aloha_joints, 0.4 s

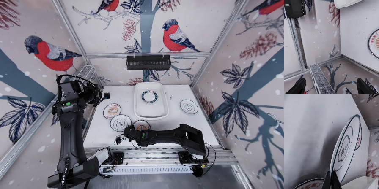R joints 76 115 73 0 20 -51, 176 190 82, 48 59 -65, 68 22 70, 5. L joints 20 70 85 -49 25 105, 344 353 361, 84 -12 -52, -52 6 -85, 83. Camera -50 61 794, 64 0 -77, -1 -100 -1
[0.354, 1.223, 1.492, -0.859, 0.434, 1.830, 0.89, 1.333, 2.000, 1.266, -0.008, 0.346, -0.897, 0.05]

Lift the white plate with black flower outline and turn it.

[0.354, 1.223, 1.492, -0.859, 0.434, 1.830, 0.90, 1.189, 1.870, 1.439, -0.358, 0.055, -0.222, 0.00]
